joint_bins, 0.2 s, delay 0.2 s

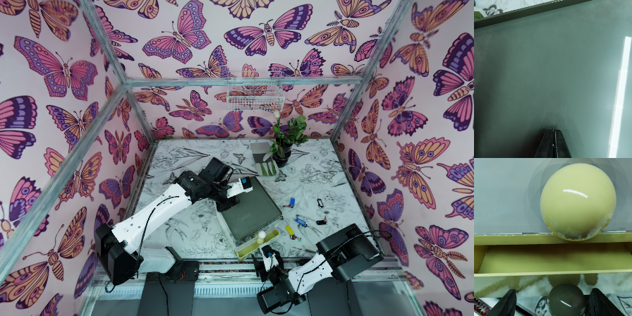R joints 113 98 27 -12 66 80, 56 -47 33, 81 40 -42, 45 -89 0, 66. L joints -43 74 71 -56 19 30, 194 49 222, 13 -57 -81, -98 -22 0, 0. Camera -153 47 902, 64 0 -77, -1 -100 -1

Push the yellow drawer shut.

123 130 121 149 128 113 186 128 128 128 128 128 128 0
